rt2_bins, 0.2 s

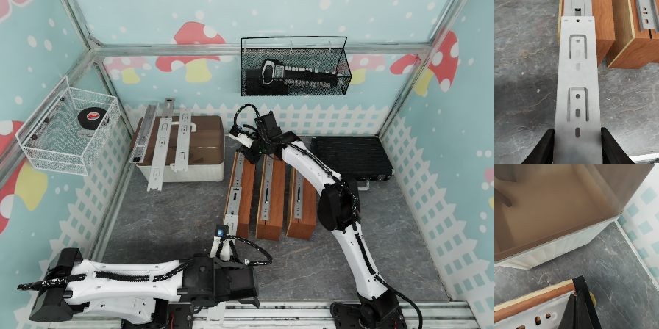R 536 67 137, 43 60 -68, 88 -43 18, 0. L 122 113 140, 63 -9 -77, -10 -99 3, 41. Camera -127 57 873, 63 -1 -78, 0 -100 1

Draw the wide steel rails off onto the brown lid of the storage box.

0 128 128 128 128 128 128 255 128 128 128 129 128 128 255
